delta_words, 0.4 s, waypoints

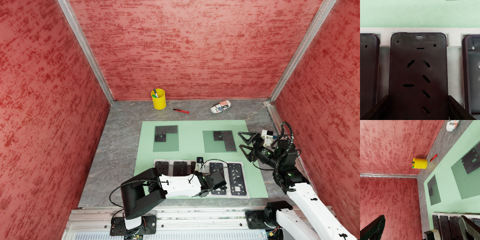R 272 665 387, -60 26 75, 28 95 -11, 94. L 79 855 279, 1 86 51, 100 1 -3, 74. Camera 883, -1 79 61, 100 2 0

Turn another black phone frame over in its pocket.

R down 1 tipaway 0 close 1 L right 1 down 5 near 2 tipnear 1 close 7
